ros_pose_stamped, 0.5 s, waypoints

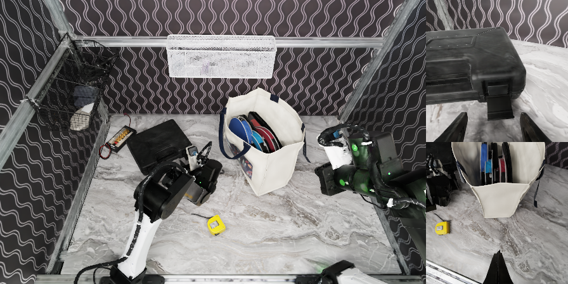R 225 -222 333, 61 22 -76, 34 -94 0, 0. L 463 156 33, 85 45 -27, 46 -89 -6, 62. Camera -119 61 888, 62 -1 -78, 0 -100 1
right_pose: {position: {x: 0.2251, y: -0.2218, z: 0.3329}, orientation: {x: -0.923, y: -0.162, z: -0.343, w: 0.060}}
right_gripper: {position: 0.0000}
left_pose: {position: {x: 0.4631, y: 0.1557, z: 0.0326}, orientation: {x: -0.779, y: -0.171, z: -0.580, w: 0.164}}
left_gripper: {position: 0.0618}

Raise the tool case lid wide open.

right_pose: {position: {x: 0.2252, y: -0.2220, z: 0.3329}, orientation: {x: -0.923, y: -0.162, z: -0.343, w: 0.060}}
right_gripper: {position: 0.0006}
left_pose: {position: {x: 0.4260, y: 0.2327, z: 0.0824}, orientation: {x: -0.757, y: -0.202, z: -0.603, w: 0.151}}
left_gripper: {position: 0.0846}
